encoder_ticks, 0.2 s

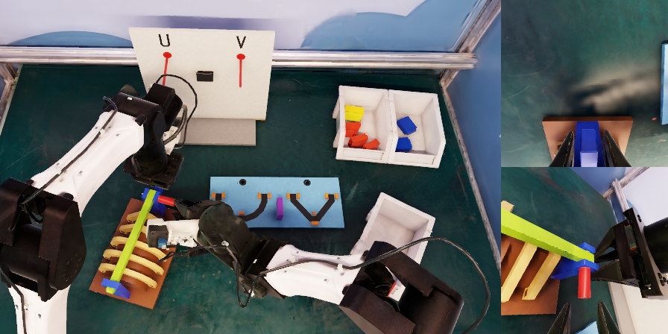R joints 55 109 55 31 8 -48, 315 104 103, 63 66 -42, 68 -20 71, 24. L joints -20 124 105 -70 0 -4, 391 155 70, 0 0 -100, -29 -96 0, 28. Camera -2 -3 859, 48 -4 -88, -2 -100 3
2673,3293,2677,2399,2137,1502,24,1820,3459,3239,1257,2052,2006,28

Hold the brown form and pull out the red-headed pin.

2673,3293,2677,2399,2137,1502,22,1820,3459,3238,1257,2052,2006,27
